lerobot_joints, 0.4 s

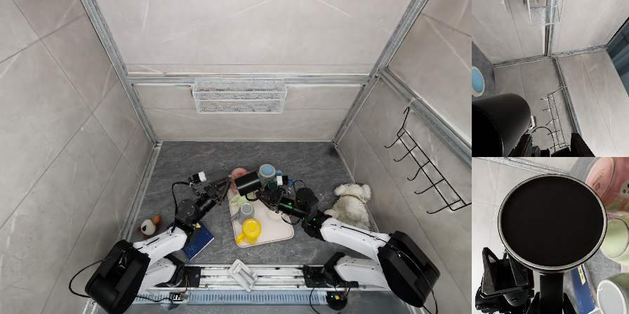R joints 36 71 25 36 -25 74, 259 -31 198, 47 87 -15, 10 -23 -97, 16. L joints -29 67 15 64 16 -86, 281 97 263, 69 -70 21, -23 7 97, 35. Camera -116 68 891, 64 0 -77, 0 -100 0
{"right_j1.pos": 36.2, "right_j2.pos": 71.3, "right_j3.pos": 25.0, "right_j4.pos": 36.2, "right_j5.pos": -24.9, "right_j6.pos": 74.1, "right_grip.pos": 17, "left_j1.pos": -28.5, "left_j2.pos": 66.9, "left_j3.pos": 15.3, "left_j4.pos": 64.0, "left_j5.pos": 16.5, "left_j6.pos": -85.9, "left_grip.pos": 37}

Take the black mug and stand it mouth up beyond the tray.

{"right_j1.pos": 36.6, "right_j2.pos": 70.9, "right_j3.pos": 25.4, "right_j4.pos": 43.4, "right_j5.pos": -22.5, "right_j6.pos": 74.8, "right_grip.pos": 0, "left_j1.pos": -29.0, "left_j2.pos": 67.2, "left_j3.pos": 16.9, "left_j4.pos": 65.2, "left_j5.pos": 16.7, "left_j6.pos": -86.7, "left_grip.pos": 36}
